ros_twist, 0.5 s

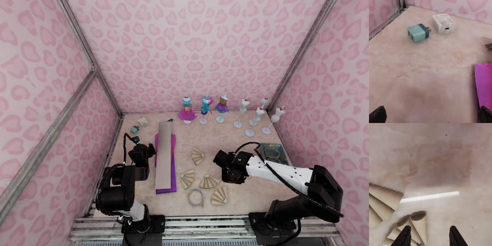R 181 -132 76, 14 -8 -99, -15 -99 5, 38. L 385 358 74, 84 26 -47, 34 -94 8, 93. Camera -105 90 878, 64 1 -77, -2 -100 -2

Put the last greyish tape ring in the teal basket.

right_twist: {linear: {x: -0.044, y: 0.102, z: -0.007}, angular: {x: 0.01, y: 0.07, z: 0.27}}
right_gripper: {position: 0.038}
left_twist: {linear: {x: 0.000, y: 0.000, z: 0.000}, angular: {x: 0.00, y: 0.00, z: 0.00}}
left_gripper: {position: 0.093}
